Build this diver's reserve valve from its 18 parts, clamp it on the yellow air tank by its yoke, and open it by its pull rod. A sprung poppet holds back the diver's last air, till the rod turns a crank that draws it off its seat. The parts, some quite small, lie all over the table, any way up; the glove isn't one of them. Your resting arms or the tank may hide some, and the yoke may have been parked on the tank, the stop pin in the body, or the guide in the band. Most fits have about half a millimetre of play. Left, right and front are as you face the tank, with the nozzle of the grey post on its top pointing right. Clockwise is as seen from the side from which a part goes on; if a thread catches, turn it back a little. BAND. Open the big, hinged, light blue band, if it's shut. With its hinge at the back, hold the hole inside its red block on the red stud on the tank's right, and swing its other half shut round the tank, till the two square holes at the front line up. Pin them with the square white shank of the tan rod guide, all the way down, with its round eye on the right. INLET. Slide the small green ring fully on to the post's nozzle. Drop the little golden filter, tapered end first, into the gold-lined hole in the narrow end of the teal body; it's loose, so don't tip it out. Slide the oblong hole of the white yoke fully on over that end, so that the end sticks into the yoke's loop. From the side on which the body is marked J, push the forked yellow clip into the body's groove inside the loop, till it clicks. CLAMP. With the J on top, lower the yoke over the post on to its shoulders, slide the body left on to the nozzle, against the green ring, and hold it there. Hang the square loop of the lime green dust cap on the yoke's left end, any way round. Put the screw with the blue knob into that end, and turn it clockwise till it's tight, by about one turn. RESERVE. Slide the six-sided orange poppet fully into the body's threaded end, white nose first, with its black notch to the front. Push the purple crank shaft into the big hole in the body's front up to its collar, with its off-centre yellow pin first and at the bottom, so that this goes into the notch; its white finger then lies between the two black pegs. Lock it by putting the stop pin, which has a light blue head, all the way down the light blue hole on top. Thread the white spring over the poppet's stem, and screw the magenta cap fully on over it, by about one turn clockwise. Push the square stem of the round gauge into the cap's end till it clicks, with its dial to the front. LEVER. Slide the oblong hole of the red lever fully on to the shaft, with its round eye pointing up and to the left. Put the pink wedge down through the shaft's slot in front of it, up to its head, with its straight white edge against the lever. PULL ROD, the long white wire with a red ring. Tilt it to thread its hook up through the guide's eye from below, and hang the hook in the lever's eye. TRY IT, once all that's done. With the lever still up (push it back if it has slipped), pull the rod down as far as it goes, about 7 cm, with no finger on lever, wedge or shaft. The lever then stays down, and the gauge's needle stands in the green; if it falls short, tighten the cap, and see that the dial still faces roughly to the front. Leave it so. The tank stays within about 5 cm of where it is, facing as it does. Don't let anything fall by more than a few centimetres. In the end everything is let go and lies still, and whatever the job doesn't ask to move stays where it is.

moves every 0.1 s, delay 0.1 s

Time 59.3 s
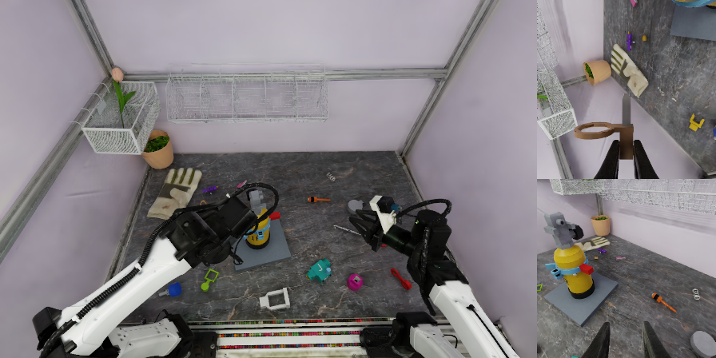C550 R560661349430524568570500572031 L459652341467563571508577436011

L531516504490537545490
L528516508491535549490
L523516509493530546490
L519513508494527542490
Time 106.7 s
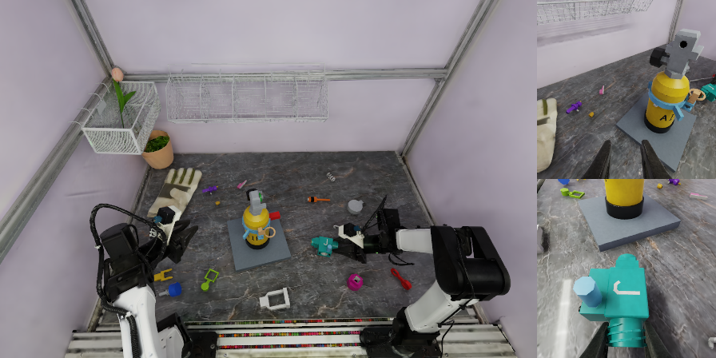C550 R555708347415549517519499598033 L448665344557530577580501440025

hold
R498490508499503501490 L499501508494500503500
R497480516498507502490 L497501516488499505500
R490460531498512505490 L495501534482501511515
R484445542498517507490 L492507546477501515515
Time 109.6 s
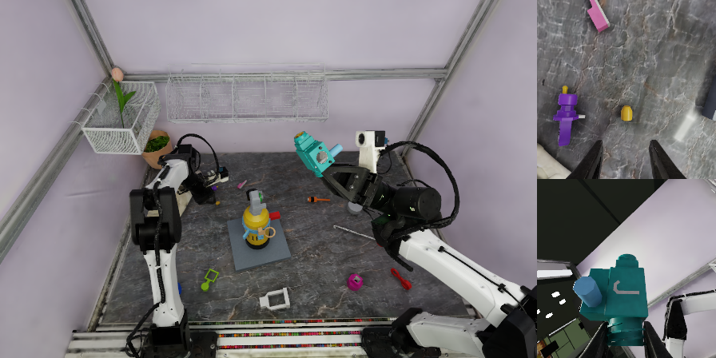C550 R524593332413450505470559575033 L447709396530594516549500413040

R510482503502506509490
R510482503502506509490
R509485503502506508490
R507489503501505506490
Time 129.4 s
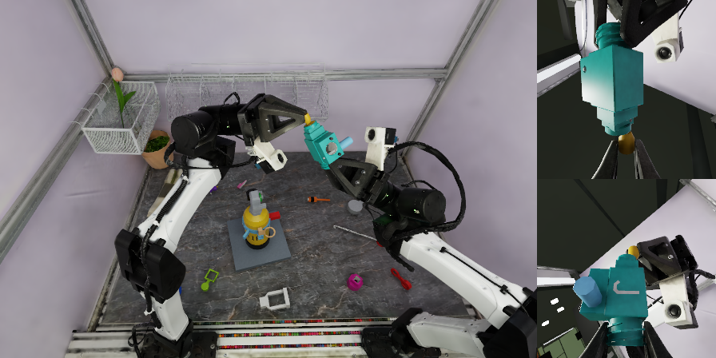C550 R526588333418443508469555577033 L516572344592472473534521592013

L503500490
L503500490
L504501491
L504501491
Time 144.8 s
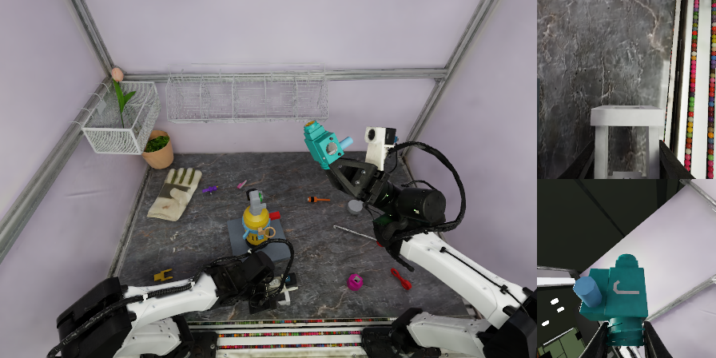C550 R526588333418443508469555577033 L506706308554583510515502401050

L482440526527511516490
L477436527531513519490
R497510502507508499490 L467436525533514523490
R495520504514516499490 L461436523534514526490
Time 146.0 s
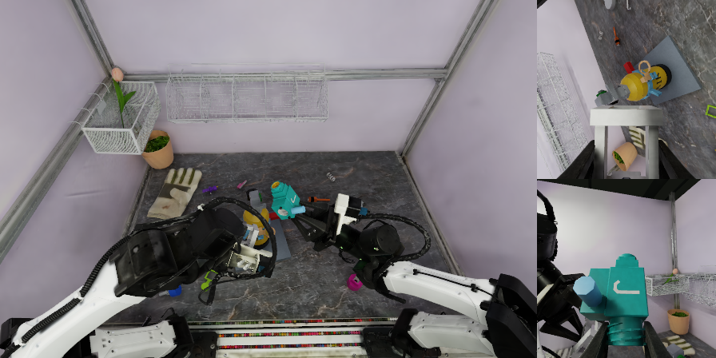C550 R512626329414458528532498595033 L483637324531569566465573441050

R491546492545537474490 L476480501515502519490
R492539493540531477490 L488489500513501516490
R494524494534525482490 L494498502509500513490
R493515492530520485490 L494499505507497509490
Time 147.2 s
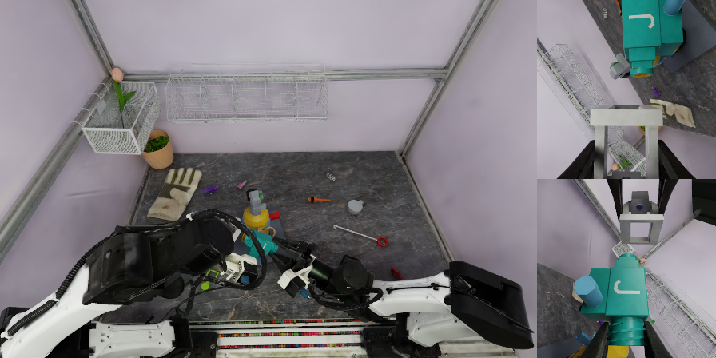C550 R502651322414477546545424547033 L475628323522561577449574456050

R504488497502500506490
R503491497502500504490
R501495498
hold
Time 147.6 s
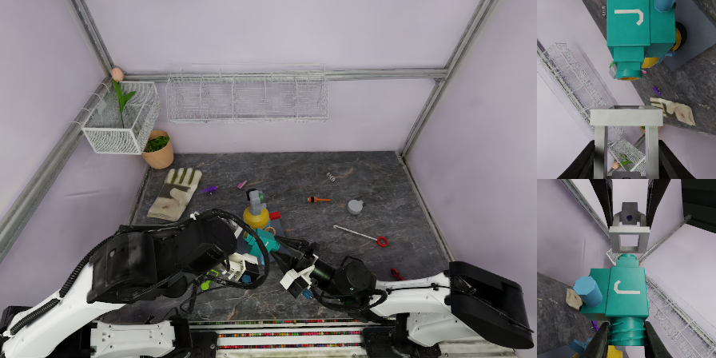C550 R502648321415472545549426545033 L475629323520561577448573456050

hold
R500502500
R500503500
R500503500
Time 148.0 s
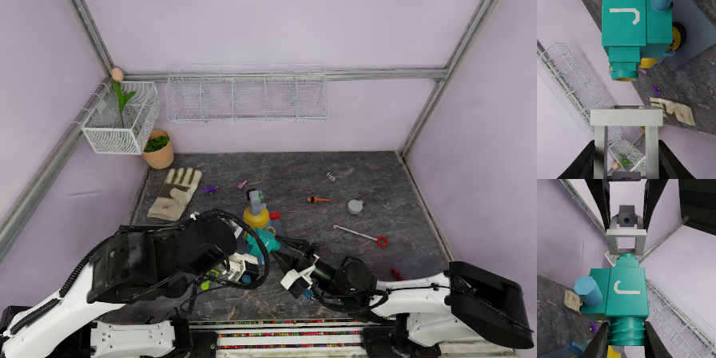C550 R503647321416471545550426545033 L475629323520561577448573456050

R500503500
R500503500
R500502500
R500503500
R500502500
R500502500
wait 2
L503502500
L505504500
L505504500
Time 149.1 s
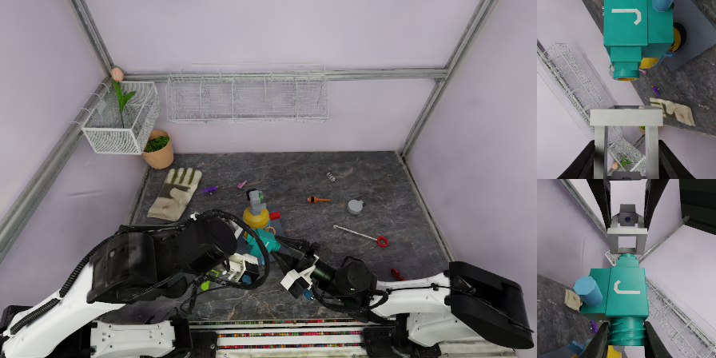C550 R503647321416471545549426545033 L476629323521561577448573456050

L506505501
L508507502
L508508503
L509508503
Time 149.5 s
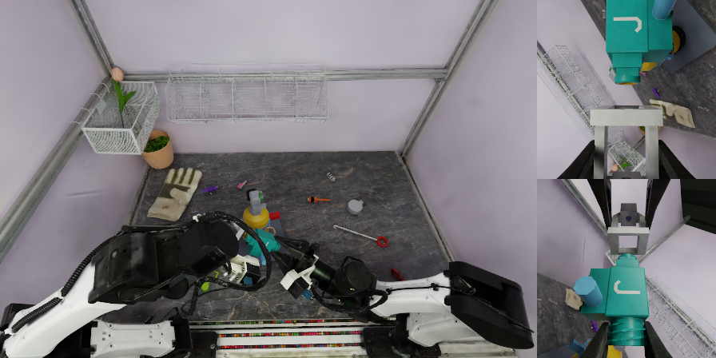C550 R503648321415472545549425545033 L477629323521561576448573456050

L510507503
L509505503
L507504503
L504502503
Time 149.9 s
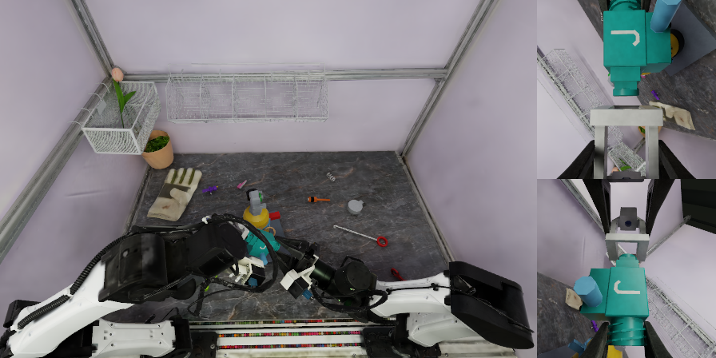C550 R502648321415472545549425545033 L479631323521562576448573455050

L503502503
L502502503
L502502503
L501501502
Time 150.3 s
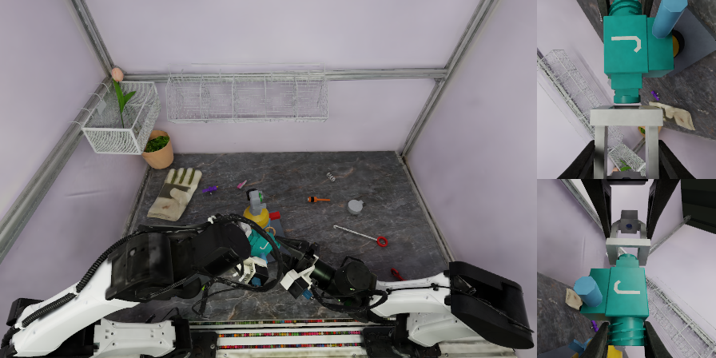C550 R503648321415472545549425545033 L480632323521562576447572455050

hold
hold
hold
hold
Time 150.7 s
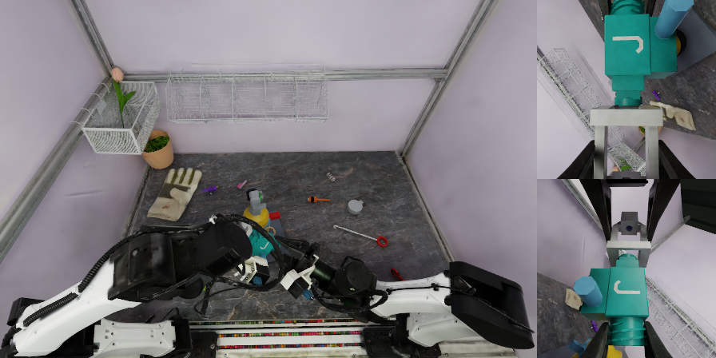C550 R503648321415472545549425545033 L480632324520561576448573456050

hold
L499501501498501498490
L499502501496503496490
L500503500495505494490
L502503499494508493490
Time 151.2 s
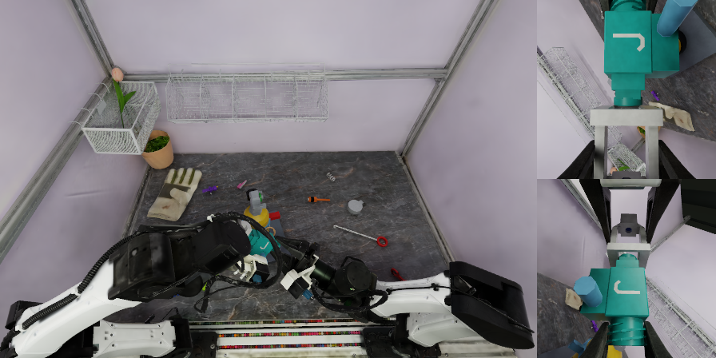C550 R503648321415472545549425545033 L479633324521562576450573454050

L505502497495508494490
L507501496497507496490
L509500496498507498490
L507501497498505499490
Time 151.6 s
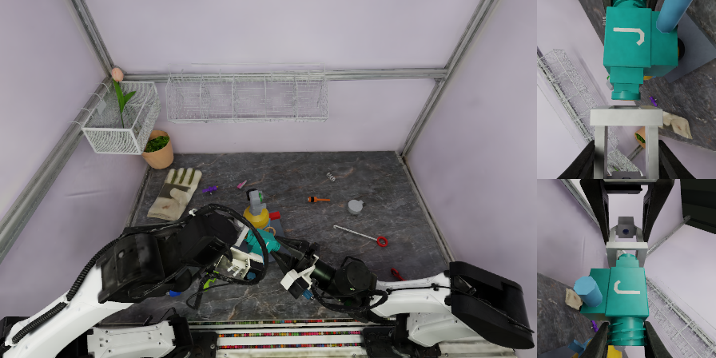C550 R503648321415472545549425545033 L479633325526563573452574453050

L505500497498504499490
L504500497499503499490
L502499498
hold
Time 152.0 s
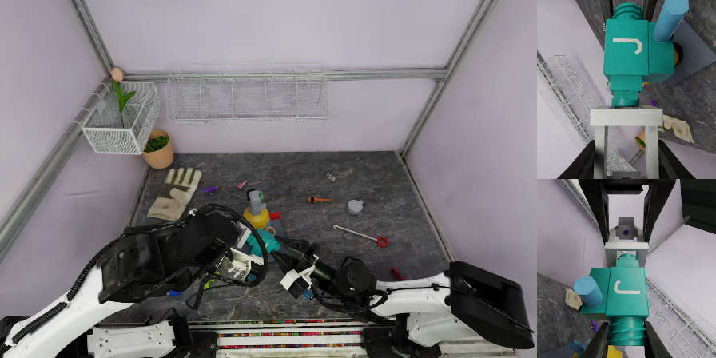C550 R503648321415472545549425545033 L480633324528564572451574454050

hold
hold
hold
hold
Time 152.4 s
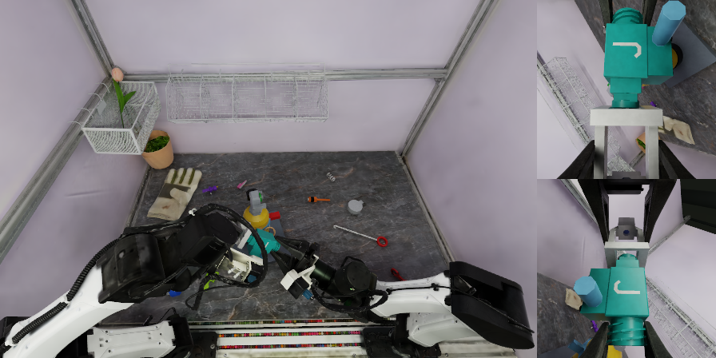C550 R503648321415472545549425545033 L480633324529564571451574454050

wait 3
L501500500501499502490
L502500499502498503490
L501500499504495504490
L499499499504494504490
L499500500503493504490
L499501501502494503490
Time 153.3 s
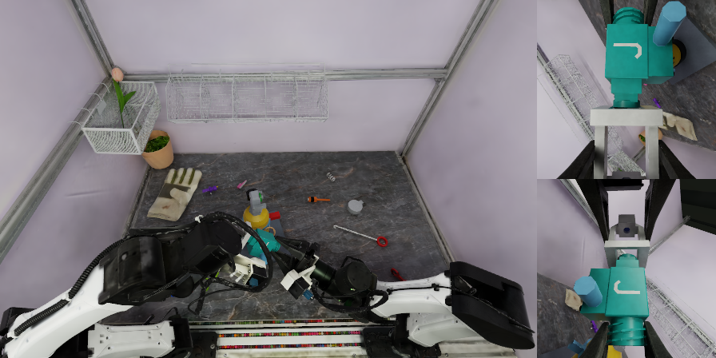C550 R503647321415472545549426545033 L481633323527561574450575456050

L501503501501495502490
L503504501501497501490
L502504501501497502490
L503504501501497501490
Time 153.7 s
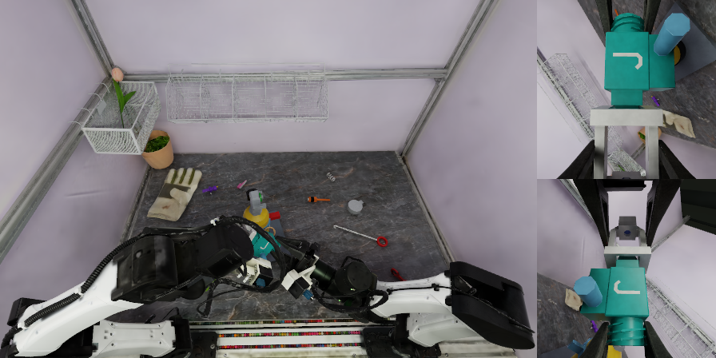C550 R503647321416472545549426545033 L483634323524562575450574455050

L504506501501497501490
L505507501501498502490
L507508501
L509509501
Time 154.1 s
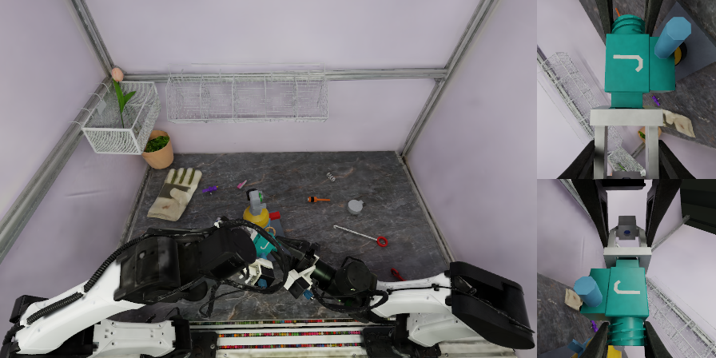C550 R503647321416472546549426545033 L483634323523561576450574456050

L509509501
L508508501
L508507500
L507506499
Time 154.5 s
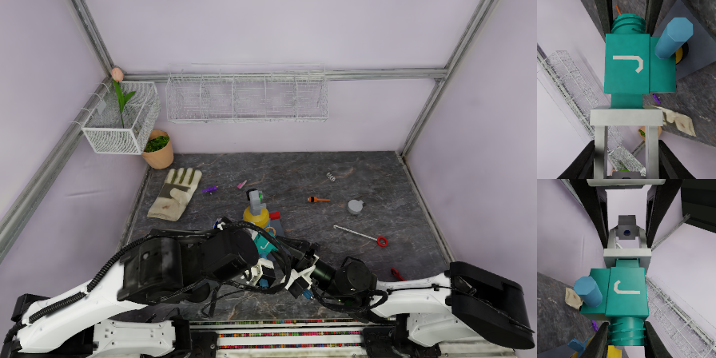C550 R503648321416472546549426545033 L483634323522560577450575456050

L507506499
L508506499
L508506499
L507505498
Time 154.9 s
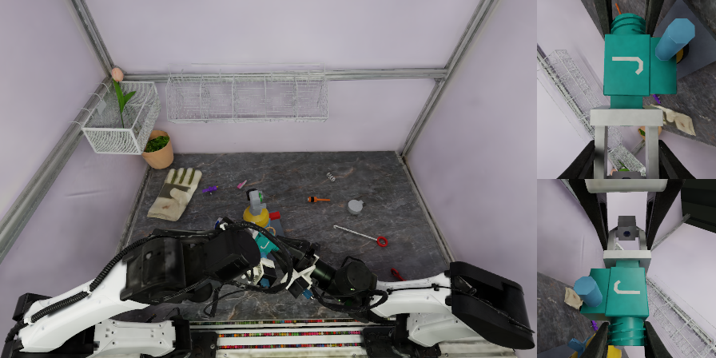C550 R503648321416472546549426545033 L483635324521560577450575456050

L505504498
L505503499
L503502499
hold
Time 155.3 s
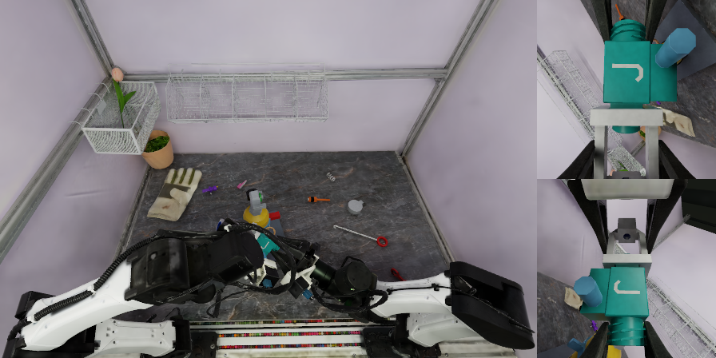C550 R503648321416472546549425545033 L484636323521560577450574456050

hold
hold
hold
hold
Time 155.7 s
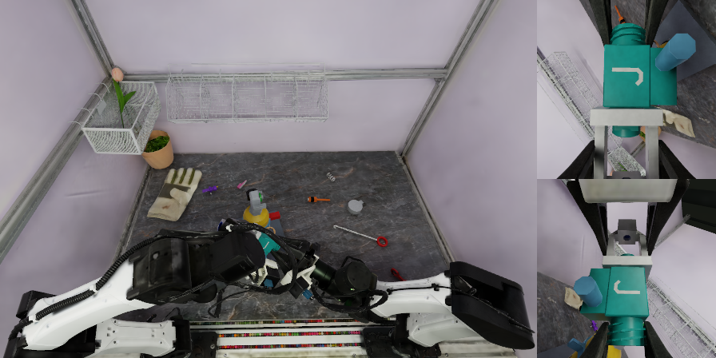C550 R503648321416472546549425545033 L485636323521560577450574455050

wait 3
L500500500500500500514
L500500500500500500514
L500500500500500500513
L495499502
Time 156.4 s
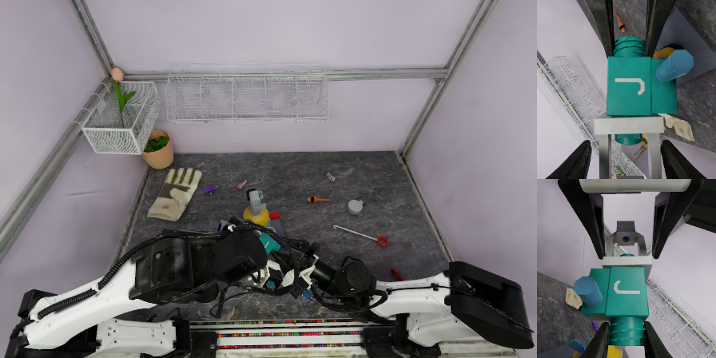C550 R503648321415472546549425545033 L487637323523562575450574455061

R500498501 L492498502502498502500
R500498501 L492498502502498502500
R500498501 L485490494502496502500
R501498501 L479482486502494502500
R501498501 L486476483499495495500
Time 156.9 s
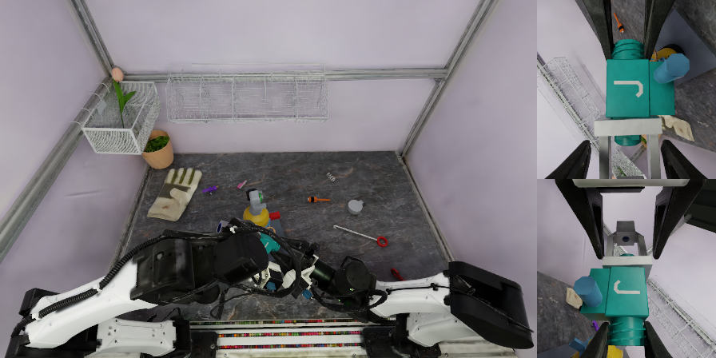C550 R503648321415473546549425545033 L487636321523562575449574455062

R500498500 L493478486497494489500
R501498500 L498482496495491484500
R500498500 L502482502495489480500
R500498500 L505479505495489478484
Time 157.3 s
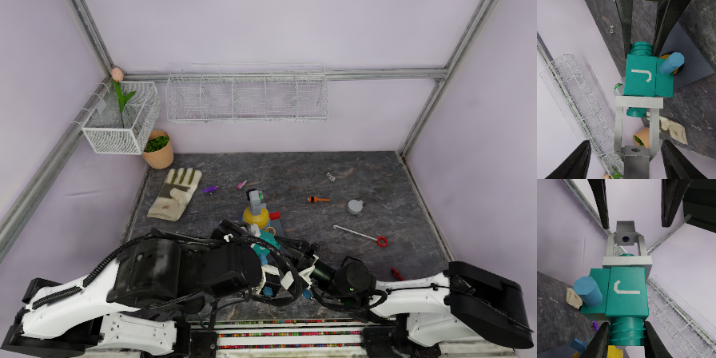C550 R503648321415473546549425545033 L486629317528561574459578452062

R500498500 L508478505494490476484
R500498500 L509474507494489474491
L511472508494489473500
L510468513497487471500
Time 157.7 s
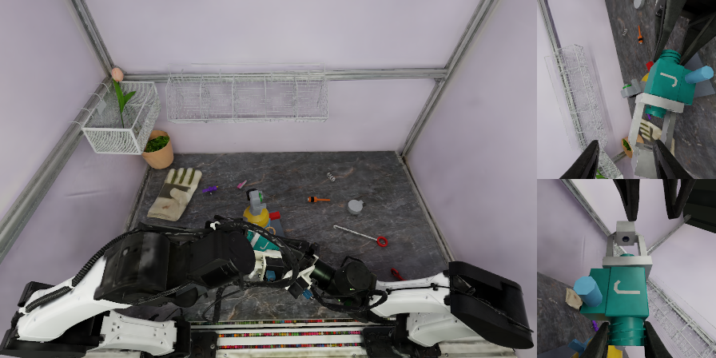C550 R503648321416472546549426545033 L487623319533558575481582445047

L509465517499484470500
L507461524501481468500
L506457529502478466500
L501462541504472464500
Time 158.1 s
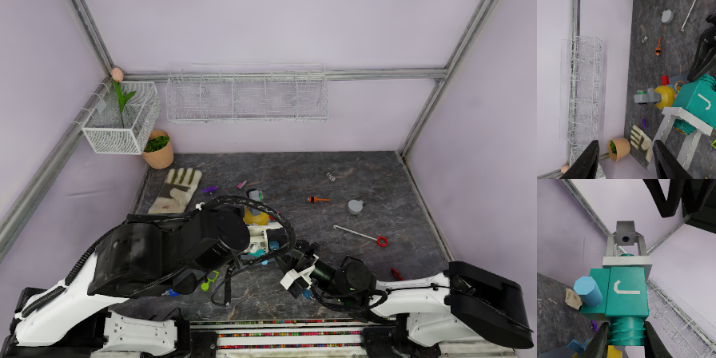C550 R503648321416472546549426545033 L488614324535550579512582444047

L496468548505467463500
L476470553506462461500
L460470553508459459500
L446483553507458461500
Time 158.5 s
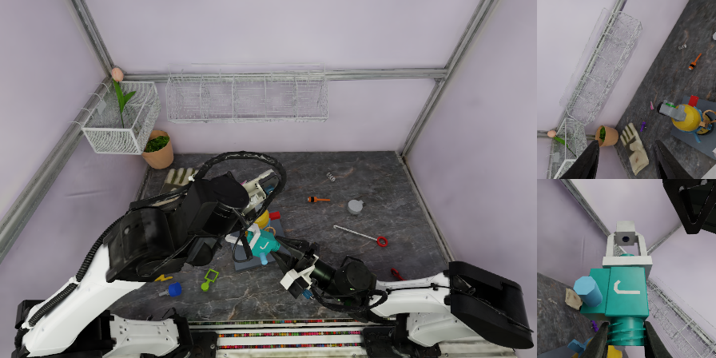C550 R503648321416472546549426545033 L484607339519538591554573458047

L442497552505459463500
L440517548502461468500
L442529544501464470500
L448543538499468472500
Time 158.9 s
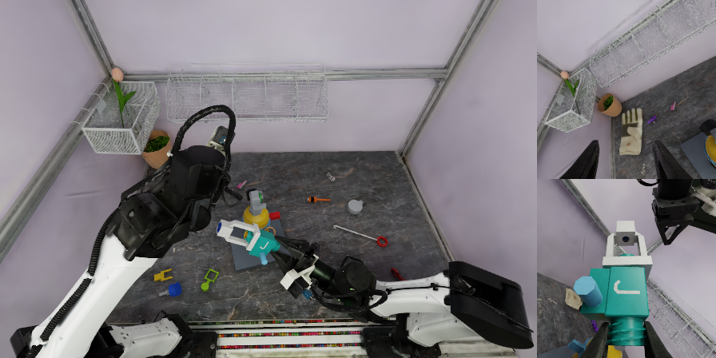C550 R503648321416472546549426545033 L461609355484534593585552495047

L451552534497470472500
L455560526496472471500
L458565520495474469500
L461572509493474468500
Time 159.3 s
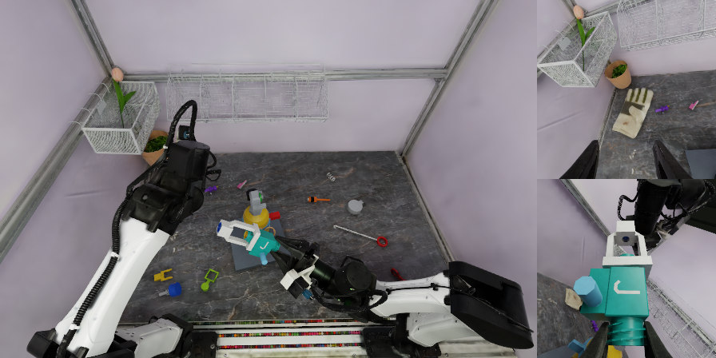C550 R503648321416472546549426545033 L442628364462546580591532525047

L463576502492473468500
L466577495492471467500
L467578489492469466500
L469577480492466465500
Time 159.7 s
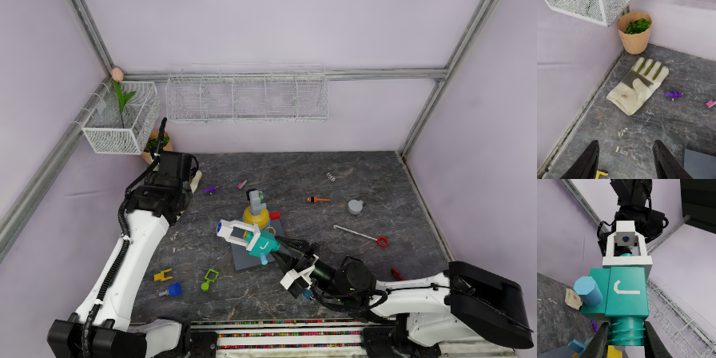C550 R503648321416472546549426545033 L427652363456566561585510551047

L471577474492464465500
L476576465493461465500
L479575460493458465500
L484571454493454466500
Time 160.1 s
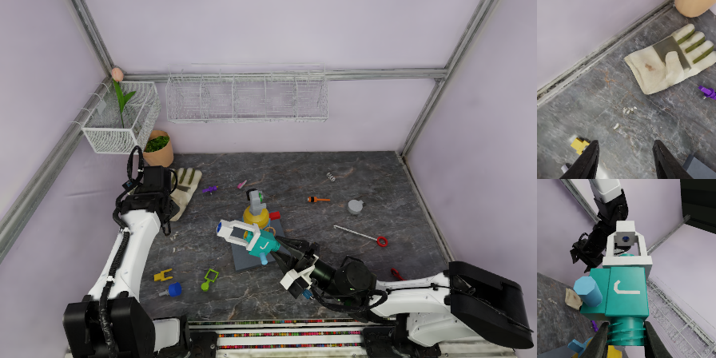C550 R503648321416472546549426545033 L416677353461585537559492580047

L488567451493452467500
L495558452493454470500
L499550454493457473500
L503538462494464479500
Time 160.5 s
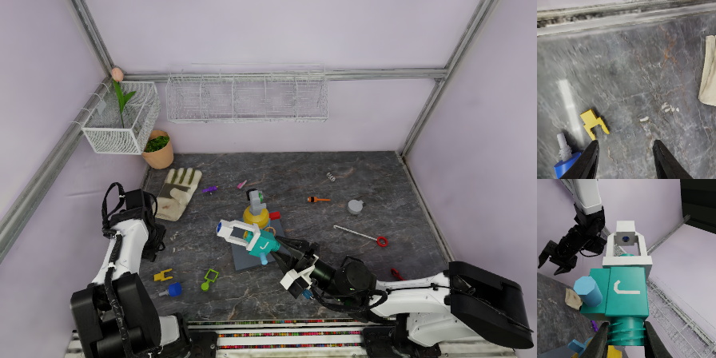C550 R503648321416472546549426545033 L410697337477596514511488599047

L504530466494469483500
L505523472495476487500
L505518476495480489500
L505512483495487492500
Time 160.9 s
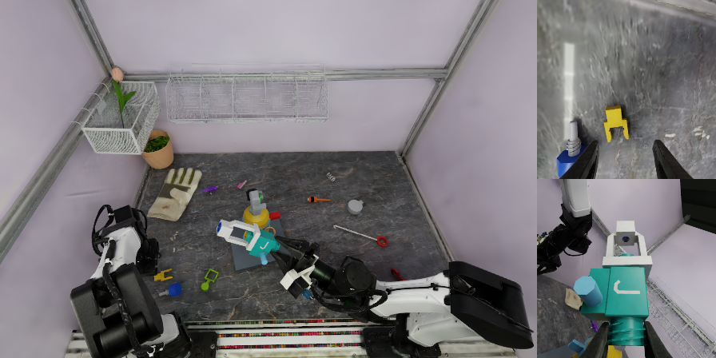C550 R503648321416472546549426545033 L410706328489599505479493598047

L505507489496493495500
L505505492497496496500
L505504492497497497500
L504503492497498497500
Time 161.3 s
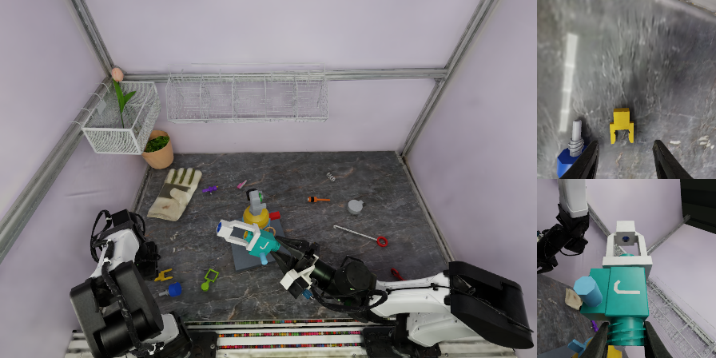C550 R503648321416472546549426545033 L410708326492600503472494596047

L504503493497498497500
L503502494497499498500
L503502494497499498500
L502502495497500498500
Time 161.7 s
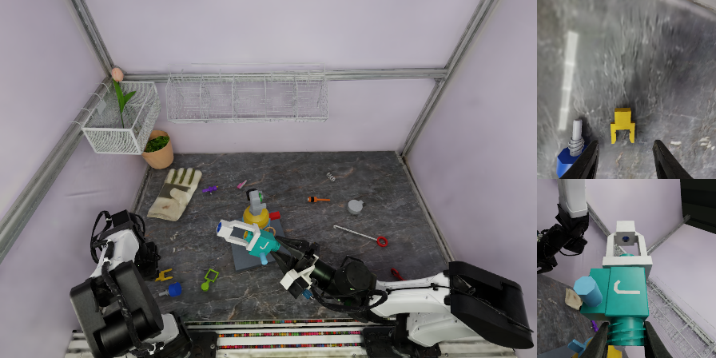C550 R503648321416472546549426545033 L410708326493600503471495595047

L502501496
L501500498
hold
hold
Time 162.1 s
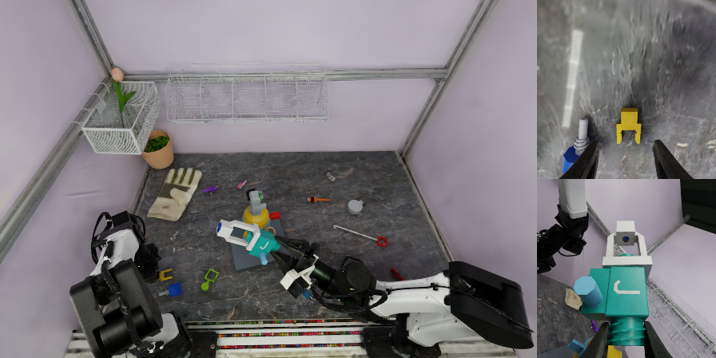C550 R503648321416472546549426545033 L411709325494600500470498595047

hold
L499499502
L499499502
L499499502
L499499502
L499499502
L499499502
L499499502
L499499502
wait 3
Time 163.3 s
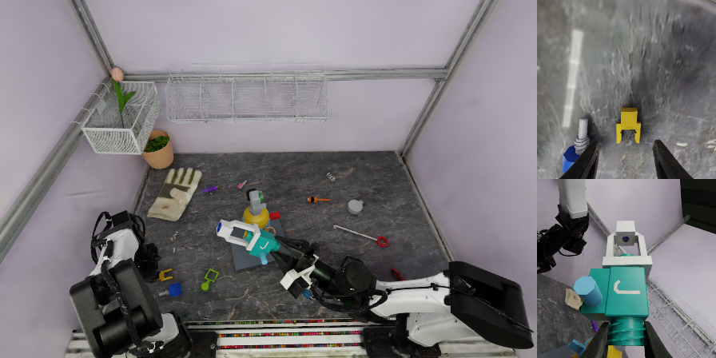C550 R503648321416472546549426545033 L411708325494600500470498595047

hold
L499507501500500498500
L498514502499501496500
L497519502499501496500
L498518502500501497500
L499513502
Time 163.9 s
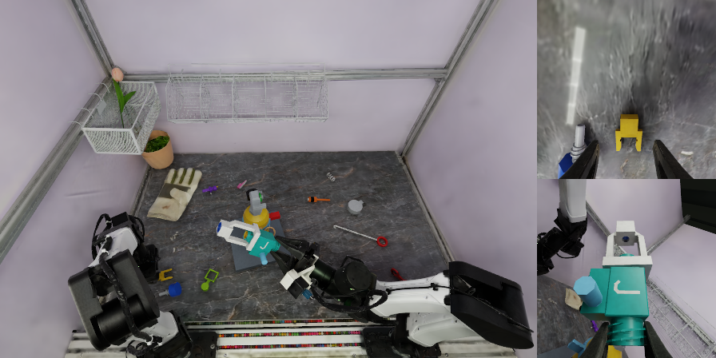C550 R503648321416472546549426545033 L410712325498600498471501596047

L501513500
L501513498
L502514496
L501514496
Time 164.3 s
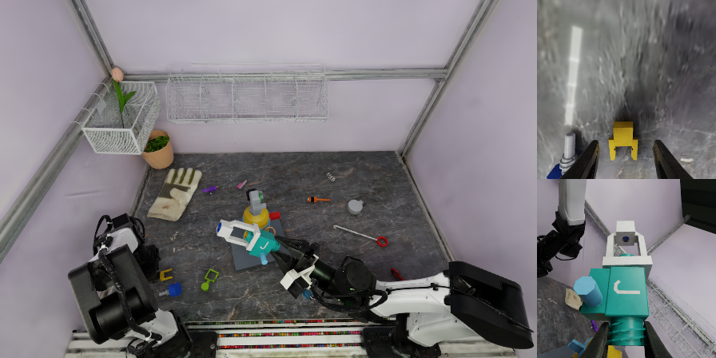C550 R503648321416472546549426545033 L410715326498600500472500596047

L501513496
L501513497
L502510497
L502507496
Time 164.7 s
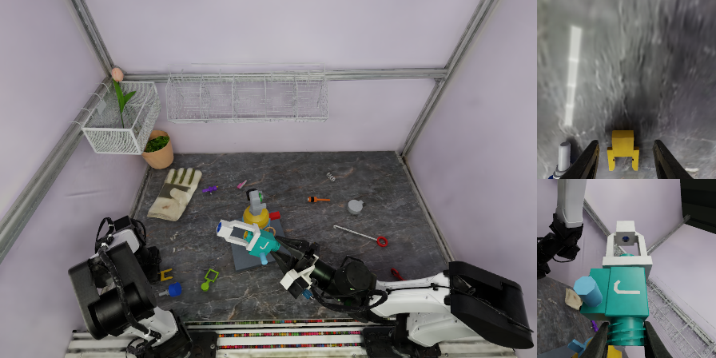C550 R503648321416472546549426545033 L410718326498600500472500596047

L502505496
L502505495
L503505495
L503505494
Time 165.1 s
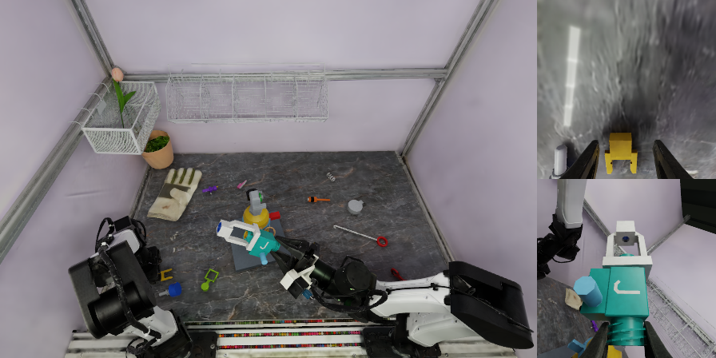C550 R503648321416472546549426545033 L410718327498600500472499596047

L502504495
L501502497
hold
hold
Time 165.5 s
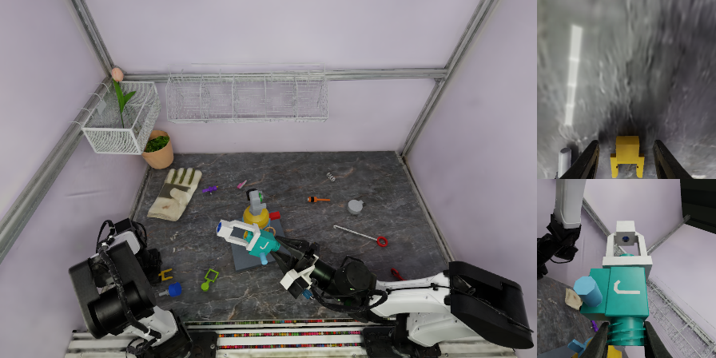C550 R503648321416472546549426545033 L410719325499600499471500596047

hold
L500500500500500500460
L500500500500500500460
L500500500500500500474
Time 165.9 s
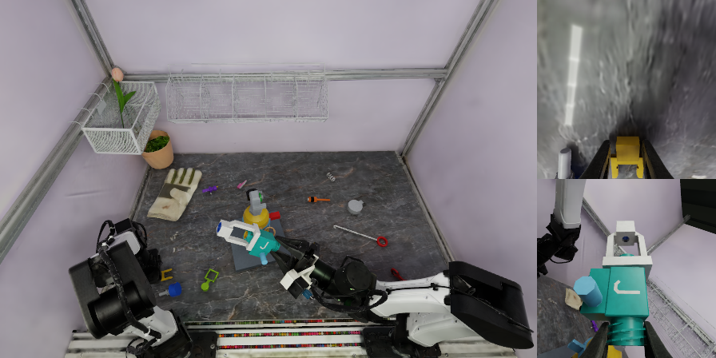C550 R503648321416472546549426545033 L410720325499600499471500596023

L500500500500500500483
L500500500500500500483
L500499500500500500483
L500489499
L501478498499500499490
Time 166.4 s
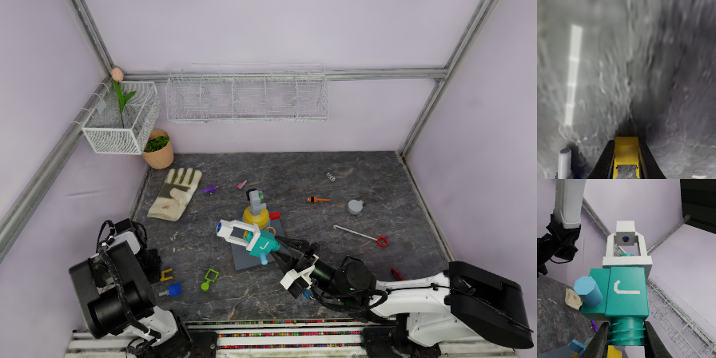C550 R503648321416472546549426545033 L410720325499600499471500596019

L500472499
L498468503502500501490
L498476502
L501485499
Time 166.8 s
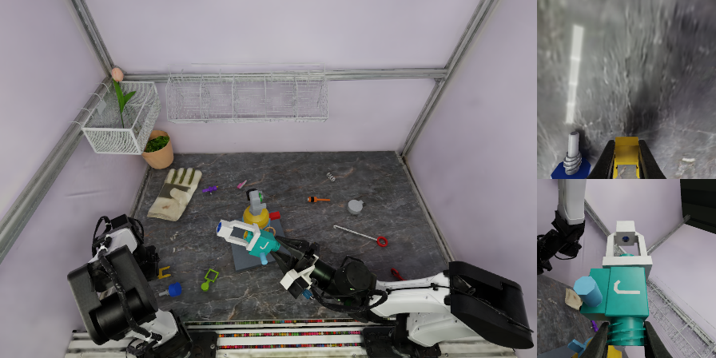C550 R503648321416472546549426545033 L410714325499600499471500596019

L501491499
L500493501
L499492502
L498492503
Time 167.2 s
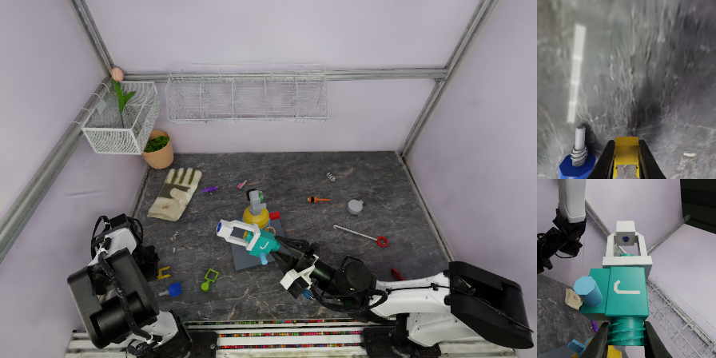C550 R503648321416472546549426545033 L411713324500600498471502596019

L498493503
L498495503
L499498501
hold
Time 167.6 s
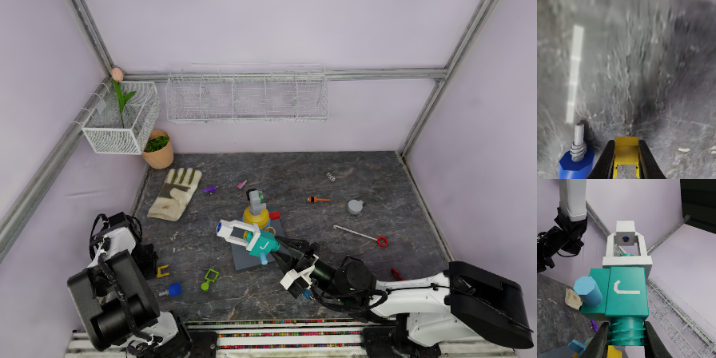C550 R503648321416472546549426545033 L410711325499600499471500596019

hold
L504493502499509500490
L507486503499517499490
L510483511500534499490
